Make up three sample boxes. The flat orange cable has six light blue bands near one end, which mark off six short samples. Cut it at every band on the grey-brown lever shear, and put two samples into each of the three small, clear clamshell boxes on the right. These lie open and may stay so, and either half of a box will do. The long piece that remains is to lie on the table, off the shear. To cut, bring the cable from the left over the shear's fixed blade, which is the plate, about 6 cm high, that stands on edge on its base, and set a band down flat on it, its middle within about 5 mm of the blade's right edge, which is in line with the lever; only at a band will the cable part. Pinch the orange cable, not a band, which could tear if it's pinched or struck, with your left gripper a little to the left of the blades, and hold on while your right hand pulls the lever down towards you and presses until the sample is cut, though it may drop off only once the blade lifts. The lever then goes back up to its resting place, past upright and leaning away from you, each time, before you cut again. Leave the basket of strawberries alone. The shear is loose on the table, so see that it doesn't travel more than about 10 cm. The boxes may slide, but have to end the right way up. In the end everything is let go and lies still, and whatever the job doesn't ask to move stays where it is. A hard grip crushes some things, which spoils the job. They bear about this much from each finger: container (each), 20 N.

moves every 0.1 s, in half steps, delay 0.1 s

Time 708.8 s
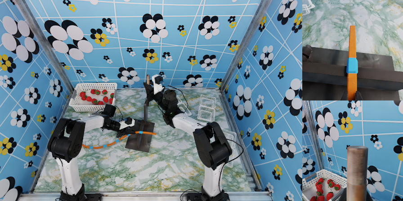C551 R488646399437486577577506564016 L472710360586551493493499400011

R437550292571444417490
R443576299573448413490
R446598307576452410490
R452612313581458408490
R457628326587462411490
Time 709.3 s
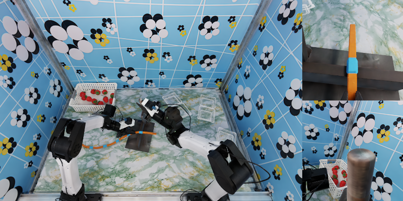C551 R479646366419487557557462573016 L472710360586551493493499400011

R461638334591462412490
R467648354589466416490
R477652373588472418490
R486646403581482425490
R497634429575490434490
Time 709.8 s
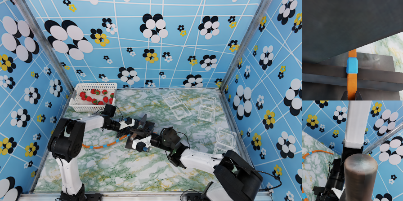C551 R470665332405502531516417554016 L472710360586550493492500400011

R513676423546482426490
R524722410522474416490
R537708420502476423490
R546702420489474426490
R547698422486476429504
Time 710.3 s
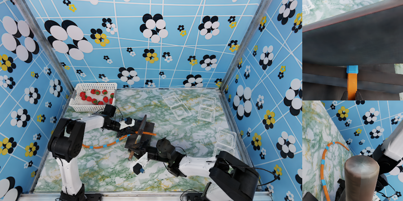C551 R468677324404514526497408539015 L472710360586550493492499400011

R549694425488476430500
R549690425488476430490
R549692425488476430490
R549690425488476430490
R549690425488476430490
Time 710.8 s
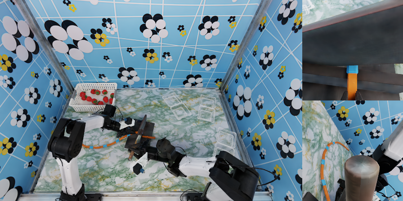C551 R468677324404514526497408539016 L472710360586550493492499400011

R549692425488476430490
R549692425488476430490
R542596452486482466490
R534500482485488500490
R525412508482494534490
R513322531481500568490
R521294576455514581504 L497500503
R533270613431522593500
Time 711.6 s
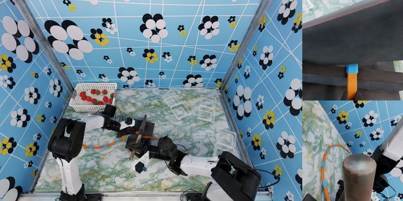C551 R469673326403510523502412547016 L472710360586551493492499400011

R547280647418534594490
R557310665413542589490
R563360678410546582490
R566402690406550576504
R568460701399556566500
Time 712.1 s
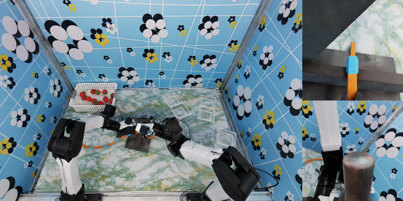C551 R474651351408491539537443573015 L472710360586551493493499400011

R568514706392558557500
R563564697389556549500
R556608688385552541500
R551624679398542542500 L496472500
R546634671408534544500 L490444502501502503500
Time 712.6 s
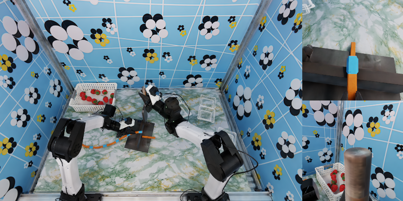C551 R483644387426486566567492574015 L472710360586551493493499400011

R549642668422534541514 L497426492501502507500
R555646664431536536505 L506410485506504507500
R564662652435540527500 L534420475510504508500
R591650651441550523495 L559436473509504510500
R587646623447546517500 L594462467508502512500
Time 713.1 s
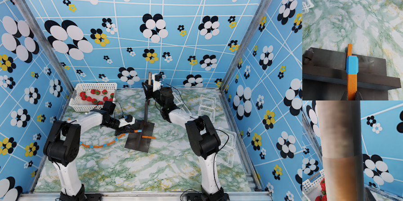C551 R487661417439493579574530560022 L473703358581558492492496400011

R575644596452540512500 L610478470506500511500
R560616559461528505500 L589494489508496506500
R547592537470520500500 L562506506509492499500
R541564521479514498500 L532502518509492495500
R541548517484514498500 L514500519506492496500
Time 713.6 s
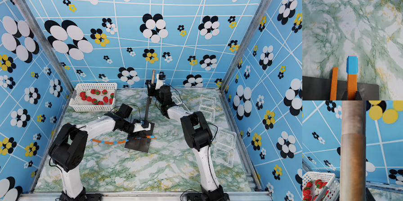C551 R492675429449503586578544544021 L489704351575565490489497401011

R521478507507506505516 L511498511504496495500
R502408496529500514516 L508496508502498494500
R501412498527500513509 L507496505502500494500
R501424498523500512500 L507496503502502494500
R507450503514502508500 L506496500502502494526
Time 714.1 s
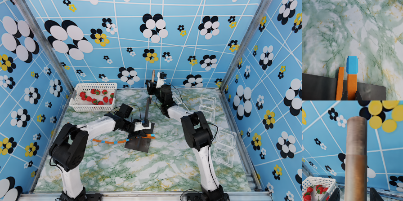C551 R493670430450497587577544546036 L489705353575565493492499400011

R511470505508502506500 L504496500500502496526
R511474505507502505500 L487486499499496491534
R510478502507502505500 L470476500497490486520
R508482501505502504500 L418476499498486478510
R508482501505502504500 L376462507504484469500
